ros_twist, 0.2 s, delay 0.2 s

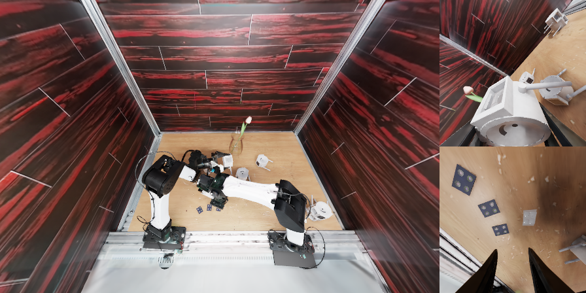R 159 37 70, 7 -2 -100, 94 -34 7, 49. L 359 7 150, 21 -98 0, -56 -12 -82, 72. Camera -58 26 795, 63 4 -78, 5 -100 -1

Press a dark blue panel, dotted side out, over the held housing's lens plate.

right_twist: {linear: {x: 0.001, y: 0.001, z: -0.043}, angular: {x: -0.03, y: 0.04, z: 0.14}}
right_gripper: {position: 0.049}
left_twist: {linear: {x: 0.000, y: 0.000, z: 0.000}, angular: {x: 0.00, y: 0.00, z: 0.00}}
left_gripper: {position: 0.031}
